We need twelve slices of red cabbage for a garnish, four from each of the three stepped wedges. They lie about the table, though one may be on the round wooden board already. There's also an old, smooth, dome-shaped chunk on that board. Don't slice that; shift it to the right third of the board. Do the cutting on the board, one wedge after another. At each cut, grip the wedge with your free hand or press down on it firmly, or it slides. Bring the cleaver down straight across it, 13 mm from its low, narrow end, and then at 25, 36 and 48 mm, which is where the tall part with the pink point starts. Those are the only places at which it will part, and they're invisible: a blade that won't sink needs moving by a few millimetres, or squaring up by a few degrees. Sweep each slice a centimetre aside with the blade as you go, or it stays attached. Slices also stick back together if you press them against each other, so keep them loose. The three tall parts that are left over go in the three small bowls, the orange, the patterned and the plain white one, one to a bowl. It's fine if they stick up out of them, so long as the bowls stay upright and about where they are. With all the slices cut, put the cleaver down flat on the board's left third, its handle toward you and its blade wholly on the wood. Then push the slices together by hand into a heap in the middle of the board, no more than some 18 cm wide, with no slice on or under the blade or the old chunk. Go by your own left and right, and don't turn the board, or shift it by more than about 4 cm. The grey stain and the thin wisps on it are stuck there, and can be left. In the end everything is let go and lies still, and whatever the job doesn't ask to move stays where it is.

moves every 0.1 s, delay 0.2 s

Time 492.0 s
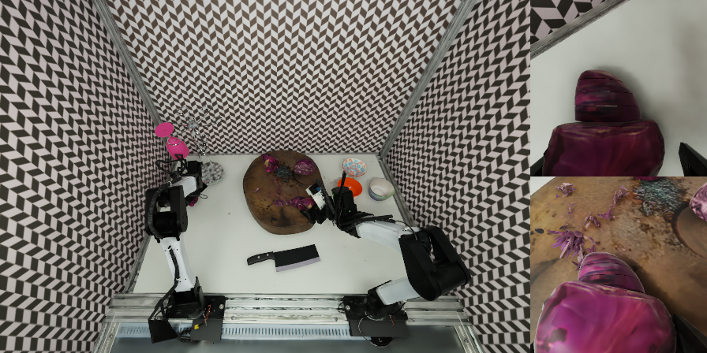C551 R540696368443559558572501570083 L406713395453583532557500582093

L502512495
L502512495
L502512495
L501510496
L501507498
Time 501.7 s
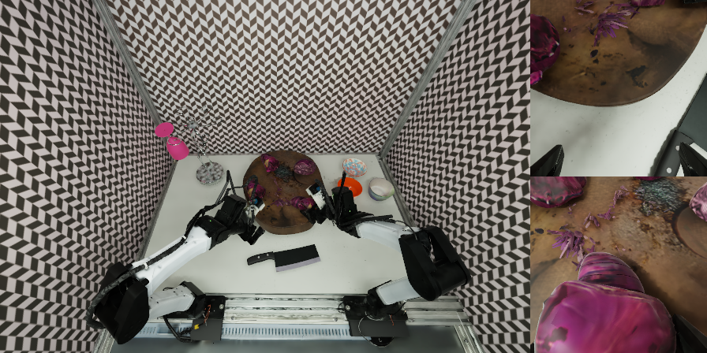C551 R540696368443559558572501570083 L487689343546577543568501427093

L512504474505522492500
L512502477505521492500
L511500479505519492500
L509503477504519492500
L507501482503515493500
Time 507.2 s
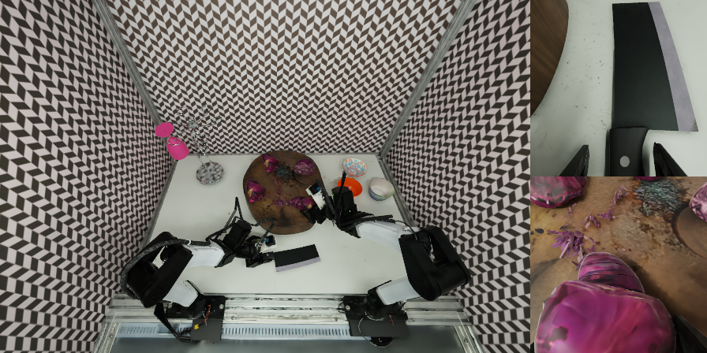C551 R540696368443559558572501570083 L501715325572568513517500402052

R500500500500500500490
R500500500500500500493
R500500500500500500493
R500500500500500500493
hold
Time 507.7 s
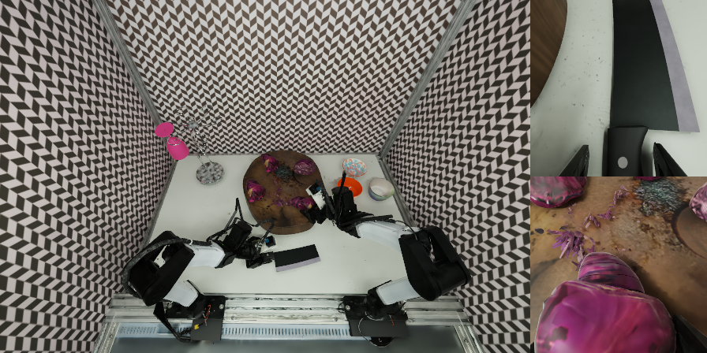C551 R540696368443559558572501570083 L501716324572568513518499402052

L500500499500501500460
L500500499500501500460
L499501500500500500467
L499501500500500500469
L499500500500500500469
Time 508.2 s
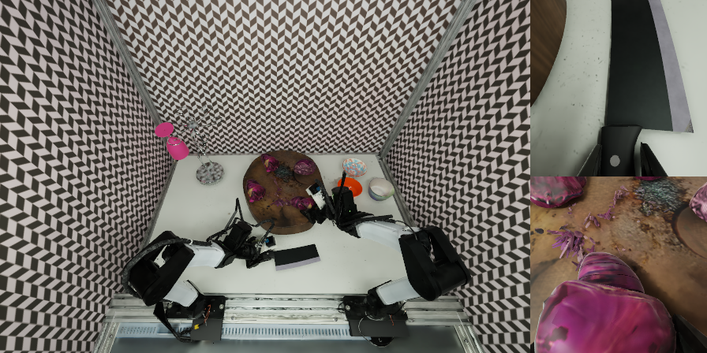C551 R540696368443559558572501570083 L501716324572568513518499402031

L500500500500501500469
L500500499
L500500499
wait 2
L500491499
L500482499
L490469497504499501490
L483457499509497501490
L475454501516496501490
L468460500519495501490
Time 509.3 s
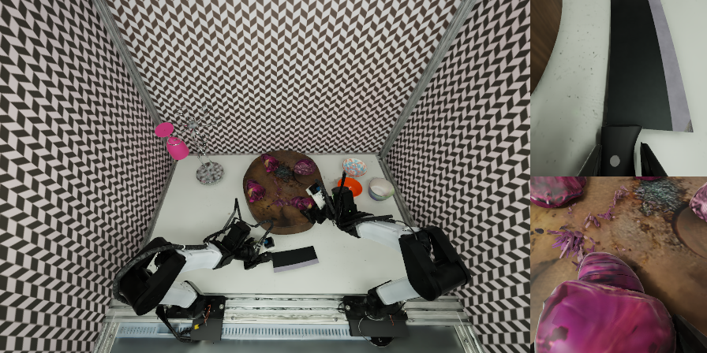C551 R540696368443559558572501570083 L498713322570570513518499402032

L468475498515495503490
L465482497515494505490
L464480498516494505490
L470480501516495503490
L471474506519495503490
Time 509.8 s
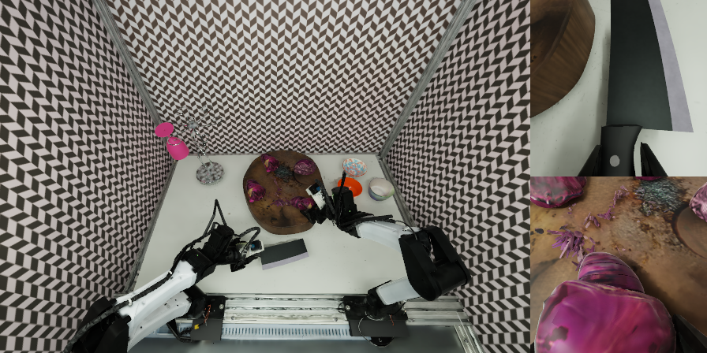C551 R540696368443559558572501570083 L486701320567568531524520405032

L471472509520494504490
L470468516523493505490
L473462522526493504490
L479455530528493504490
L483450535530493504490
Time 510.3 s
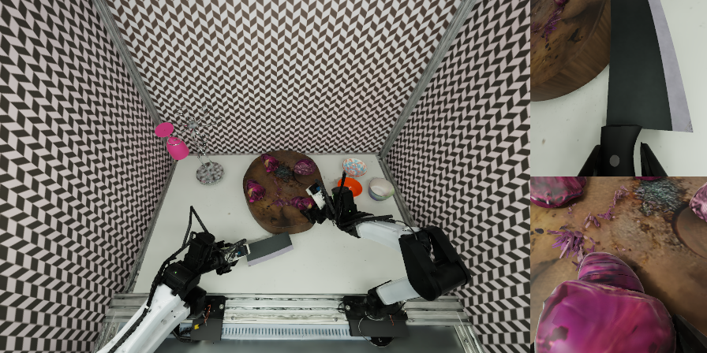C551 R540696368443559558572501570083 L473695322559563551529542414032

L488442543533493503490
L490432551537492501490
L495435544532494498490
L499432545533493499490
L499429548535491500490
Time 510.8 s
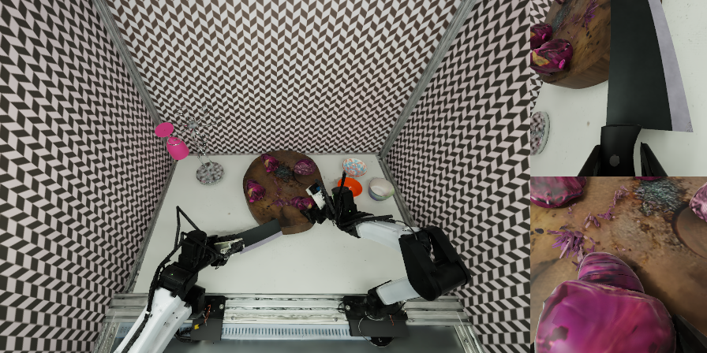C551 R540696368443559558572501570083 L466691331549557566529561426032

L498433542532491499490
L498431544534487501490
L497435535529488498490
L504432536531489499490
L511430536533488501490
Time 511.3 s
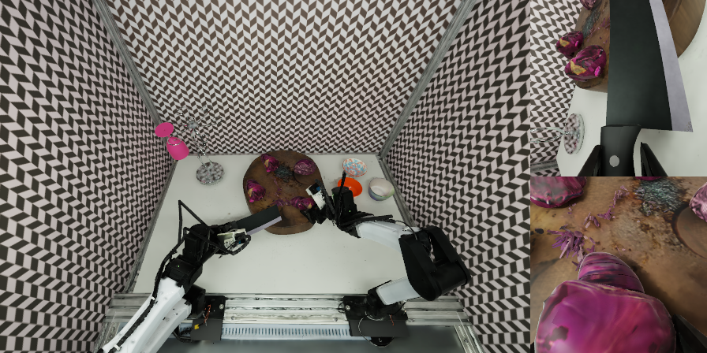C551 R540696368443559558572501570083 L467686341542547578526576440032

L509431532531489499490
L514428531533488499490
L518430527532486501490
L514433524529487498490
L521432521530487498490
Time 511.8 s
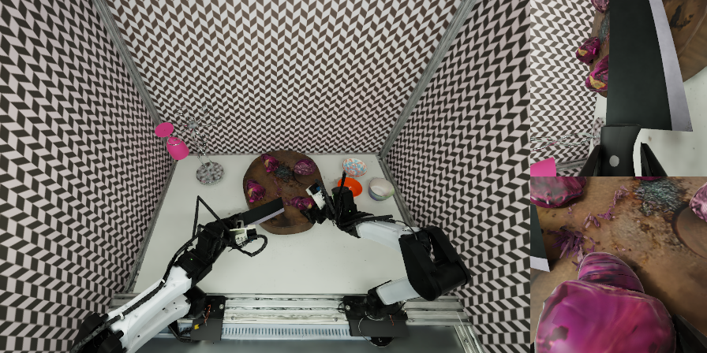C551 R540696368443559558572501570083 L473682347533539586515588454031

L522436519528485500490
L532437517529484502490
L526440514525486498490
R496500497 L523444512523487497490
R491499493498495502490 L523447510521489495490
